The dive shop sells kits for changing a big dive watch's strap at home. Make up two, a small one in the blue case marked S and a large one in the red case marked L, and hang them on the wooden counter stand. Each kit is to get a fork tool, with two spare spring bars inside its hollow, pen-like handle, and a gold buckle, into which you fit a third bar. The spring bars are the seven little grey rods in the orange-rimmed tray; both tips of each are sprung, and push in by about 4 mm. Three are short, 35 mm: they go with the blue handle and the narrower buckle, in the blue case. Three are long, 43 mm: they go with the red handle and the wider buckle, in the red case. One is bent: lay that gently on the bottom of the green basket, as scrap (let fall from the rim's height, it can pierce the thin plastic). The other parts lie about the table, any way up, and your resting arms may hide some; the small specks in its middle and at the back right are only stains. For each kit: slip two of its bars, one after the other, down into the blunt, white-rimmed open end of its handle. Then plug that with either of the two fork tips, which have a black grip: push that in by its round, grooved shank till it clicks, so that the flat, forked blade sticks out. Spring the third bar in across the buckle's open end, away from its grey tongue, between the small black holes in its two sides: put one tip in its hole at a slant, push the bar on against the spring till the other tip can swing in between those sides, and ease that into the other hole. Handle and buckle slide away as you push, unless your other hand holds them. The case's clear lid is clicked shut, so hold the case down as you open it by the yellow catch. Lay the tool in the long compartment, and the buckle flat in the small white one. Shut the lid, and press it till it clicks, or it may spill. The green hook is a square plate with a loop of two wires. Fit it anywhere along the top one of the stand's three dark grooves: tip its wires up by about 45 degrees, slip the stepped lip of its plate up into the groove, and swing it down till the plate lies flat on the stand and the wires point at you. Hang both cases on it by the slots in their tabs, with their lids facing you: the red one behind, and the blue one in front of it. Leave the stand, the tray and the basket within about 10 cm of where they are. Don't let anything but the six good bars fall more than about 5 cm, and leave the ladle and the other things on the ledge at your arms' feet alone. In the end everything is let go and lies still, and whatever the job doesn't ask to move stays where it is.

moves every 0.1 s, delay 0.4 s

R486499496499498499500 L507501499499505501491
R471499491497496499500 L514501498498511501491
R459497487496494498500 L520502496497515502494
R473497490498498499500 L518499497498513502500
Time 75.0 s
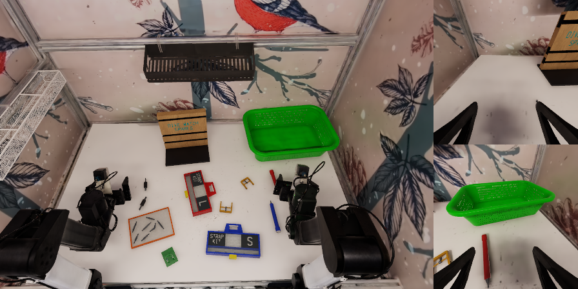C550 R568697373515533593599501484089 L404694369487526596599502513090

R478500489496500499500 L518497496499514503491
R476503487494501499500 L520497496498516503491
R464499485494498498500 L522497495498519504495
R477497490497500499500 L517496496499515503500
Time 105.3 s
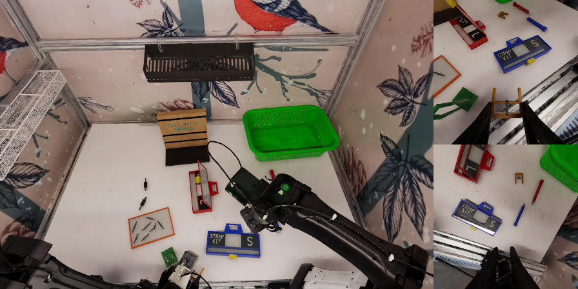C550 R525671327507596527585480549016 L479700292537567564587500450045

R463509510488498500500 L501499500
R473506505491499500500
R471508504492499501500
R467510502493498501500
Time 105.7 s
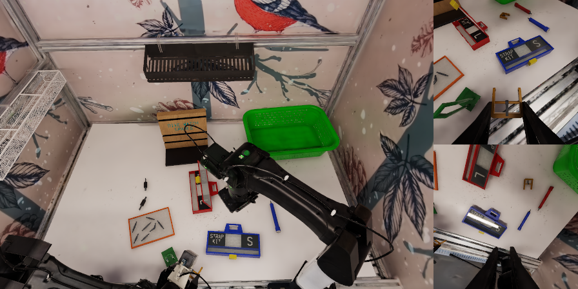C550 R513671335511598514583483553016 L479700293536567565587501451045

R459513503492498502500
R467513501493498502500
R468514499494499502500
R466514497495499503500
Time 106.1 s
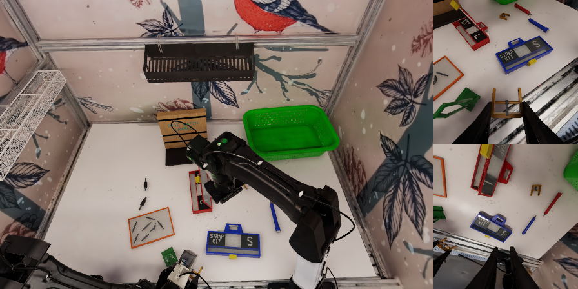C550 R504673340512599508582486555016 L479700293536567565587501451046

R457516499495499504500
R466515497495500503500
R467518496495500503500
R466518494496500503500
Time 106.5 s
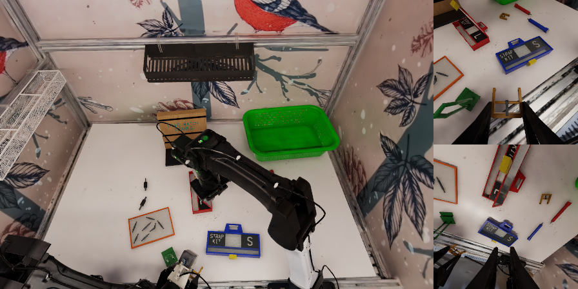C550 R494677342510599505581489558016 L479700293537567565587500451046

R458519495497499505500
R466517494497499504500
R467520492497499504500
R464520493498499505500
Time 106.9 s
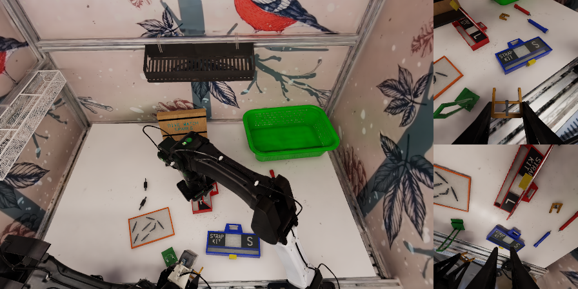C550 R483682343508600502580492560016 L479699293537567565587500451046

R456523493499499507500
R464520493499499506500
R465521491499499506500
R463521491500499507500
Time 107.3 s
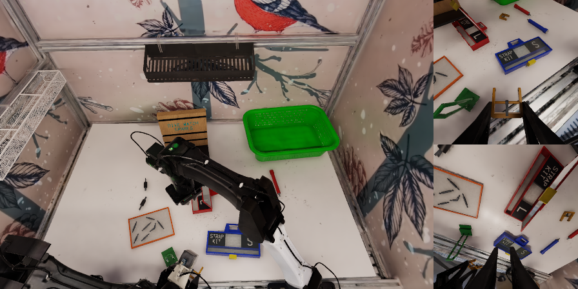C550 R474687343506600501579494562016 L479699293537567565587500451046

R456524491500499508500
R463521491500499507500
R465522491500499507500
R469519491500500507500
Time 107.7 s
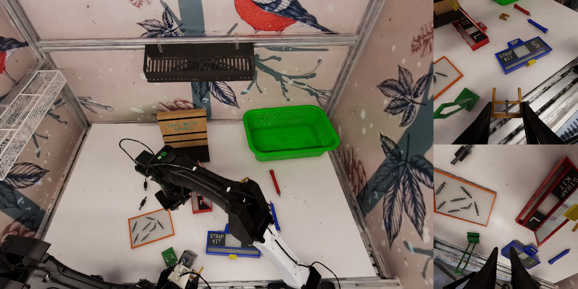C550 R465693341503600502577497564016 L479699293537567565587500451046

R468519491500500507500
R470521491500500507500
R472518491500499506500
R479512493499500506500
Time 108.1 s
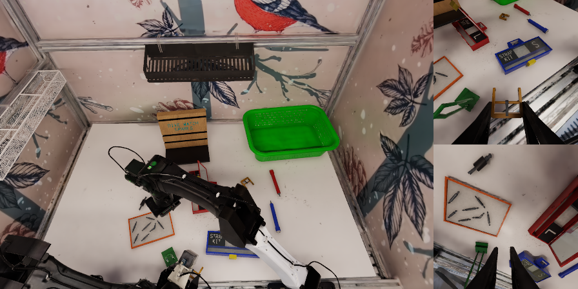C550 R456699339498600504576499565016 L479699293537567565587500451046

R485513494499500504500
R489514495498501503500
R491517495
R493519494
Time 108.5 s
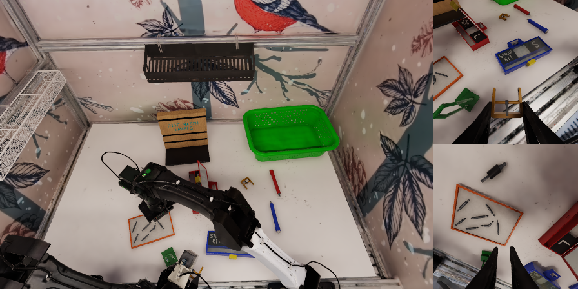C550 R450703337494600505575501566016 L479699293537567565587500451046

R494521493
R494521493
R494519493
R494515493
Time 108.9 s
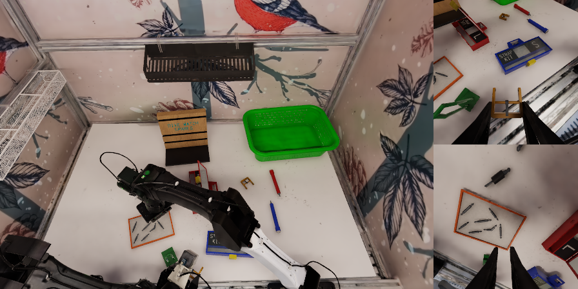C550 R448704338492600506575502566016 L479699293537567565587500451046

R494512493
R495511492
R495511492
R495511492
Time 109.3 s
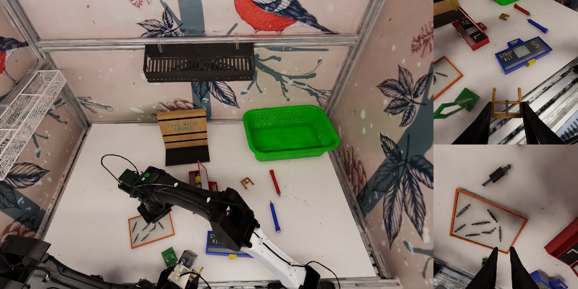C550 R448707338492600506575502566016 L479700293537567565587500451046

R496510493
R497507495
R499503498
hold
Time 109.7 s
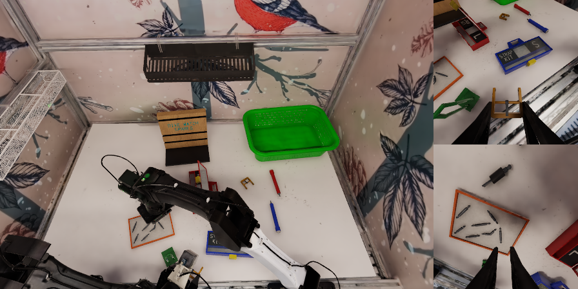C550 R447708338492600506575502566016 L479700293537567565587500451046

hold
R501498501
R500498501
R500498501
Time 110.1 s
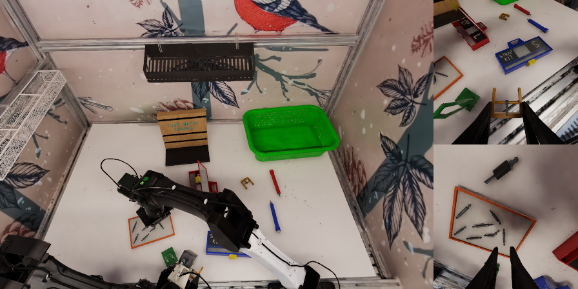C550 R446711336492600504575504566016 L479700293537567565587500451046

R501497501
R500497501
R500498501
R500498501
R500498501
R500498501
R500498500
R500498501
R500498500
R500498501
R499498501
R499498501
R498504501501499501500
R498511500
R498515500
R498517500
R497514500500499501500
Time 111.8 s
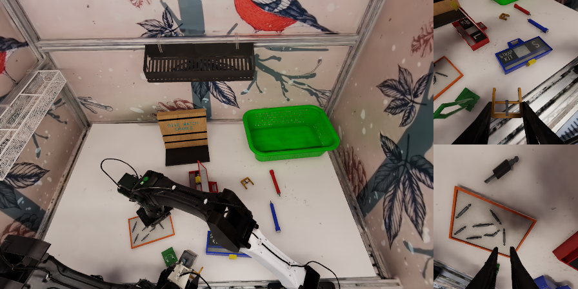C550 R446710336492600504575504566016 L479700293537567565587500451046

R498514500
R500517499
R501518498
R500517499
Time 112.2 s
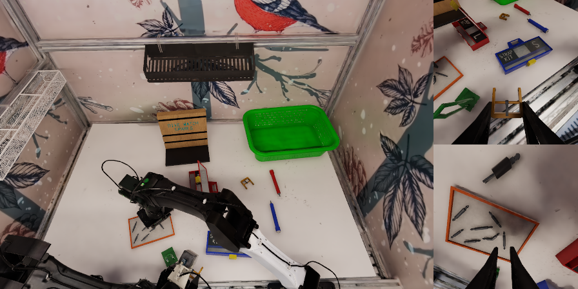C550 R446713337491599504575504566016 L479700293537567565587500451046

R500514499
R500510500
R500509500
R501509499
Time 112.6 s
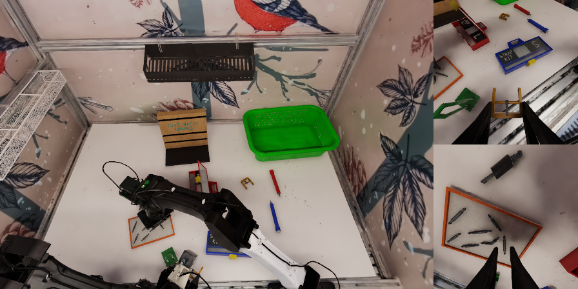C550 R446716336491600504575504566016 L479700293537567565587500451046

R502509499
R502509499
R502509499
R501506499
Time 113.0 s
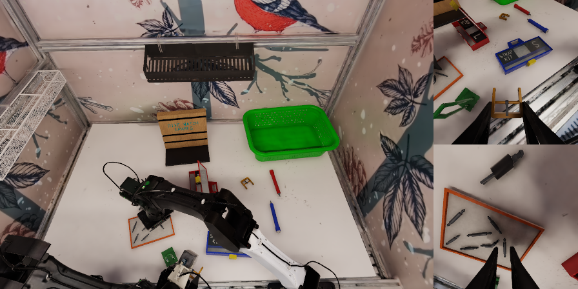C550 R445716337490599505575504566016 L479700293537567565587500451046

R500504499
R501504499
R501503499
R501502499
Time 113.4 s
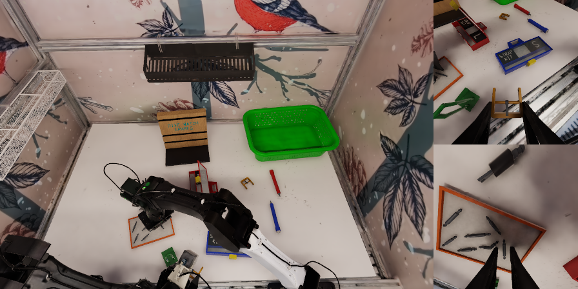C550 R446717337490599504575504566016 L479700293537567565587500451046

hold
hold
hold
R499490500501499502500
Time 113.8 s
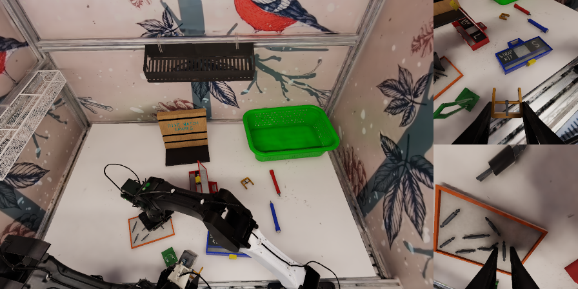C550 R446718336491600504575504566016 L479700293537567565587500450046

R498482500502499504500
R498482500502499504484
R498482500502500504484
R496482500502500504500
R496482501502500504500
R496482501502500504500
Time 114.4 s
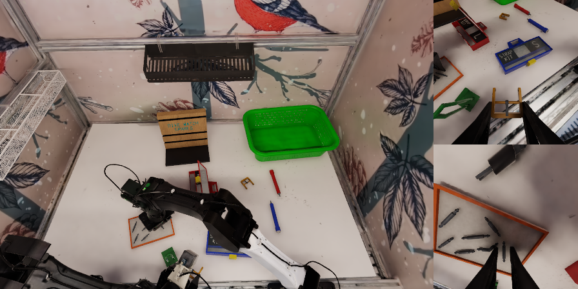C550 R446719336491599504574504567005 L479700293537567565587500450046

R496482501502500504500
R499468500502500503498 L502498501
R501455499 L505497502502499501490
R502460499 L506496502
R514464499498499505498 L508495502
